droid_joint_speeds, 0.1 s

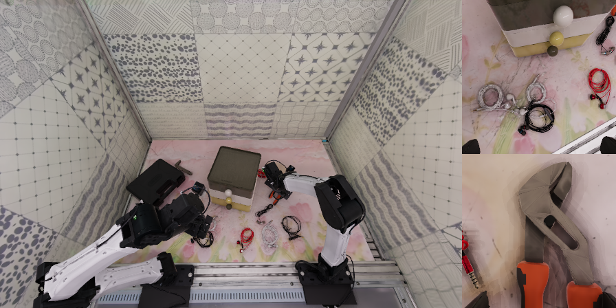R joints 27 110 63 -25 27 64, 383 -197 22, 44 -28 -85, -65 -76 -9, 85. L joints -60 51 68 -77 -20 -28, 145 171 258, 51 -26 -82, -45 -89 0, 93. Camera -101 57 878, 64 0 -77, -1 -100 0

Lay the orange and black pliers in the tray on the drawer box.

[0.00, 0.00, 0.00, 0.01, 0.00, 0.00, 0.10, 0.00, 0.00, 0.00, 0.00, 0.00, 0.00, 0.00]
